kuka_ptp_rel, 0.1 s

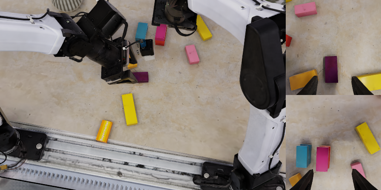R joints 36 113 88 -45 9 30, 395 -71 101, 40 6 -91, 5 -100 -4, 64. L joints -42 94 50 -16 20 31, 239 14 65, 13 -57 -81, -98 -19 -3, 54. Camera -111 -66 717, 40 6 -92, 17 -99 1

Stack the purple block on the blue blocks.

R: PTP_REL {A1 -1.35, A2 -2.36, A3 -4.71, A4 2.61, A5 -1.08, A6 -3.54}
R: GRIP(65.0)
L: PTP_REL {A1 -0.02, A2 0.51, A3 -0.40, A4 1.07, A5 0.02, A6 -0.08}
L: GRIP(53.3)
